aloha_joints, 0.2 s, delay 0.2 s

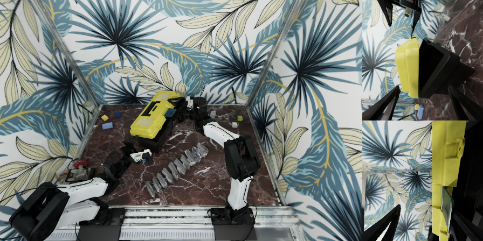R joints 21 108 77 21 -35 84, 477 -11 266, 53 83 -14, -9 -11 -99, 87. L joints -28 69 11 51 -4 65, 310 149 165, 90 -41 -15, -29 -32 -90, 92. Camera -118 -58 894, 62 -1 -78, -1 -100 0
[-0.495, 1.209, 0.188, 0.890, -0.078, 1.142, 0.99, 0.370, 1.882, 1.337, 0.371, -0.606, 1.473, 0.94]

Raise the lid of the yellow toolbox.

[-0.495, 1.204, 0.210, 1.011, -0.076, 1.141, 0.99, 0.389, 1.881, 1.394, 0.332, -0.588, 1.483, 0.94]
